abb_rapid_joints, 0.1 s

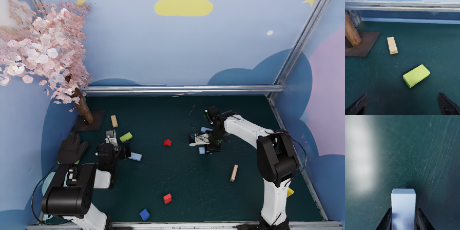R joints 23 114 86 -55 -12 -66, 348 -118 45, -1 22 -97, 100 -1 -1, 27. L joints -1 92 19 49 -6 -2, 377 314 65, 91 9 -41, 9 -100 -2, 96. Camera -112 56 876, 63 -1 -77, -1 -100 0
T_ROB_R: MoveAbsJ [23.1,113.9,85.7,-55.1,-11.8,-66.4], vmax, fine, tool0;
T_ROB_R: g_MoveTo 27.5;
T_ROB_L: MoveAbsJ [-1.0,91.9,19.3,48.6,-6.2,-2.0], vmax, fine, tool0;
T_ROB_L: g_MoveTo 96.0;

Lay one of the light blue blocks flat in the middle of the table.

T_ROB_R: MoveAbsJ [21.8,116.4,87.8,-55.9,-13.7,-73.4], vmax, fine, tool0;
T_ROB_R: g_MoveTo 0.0;
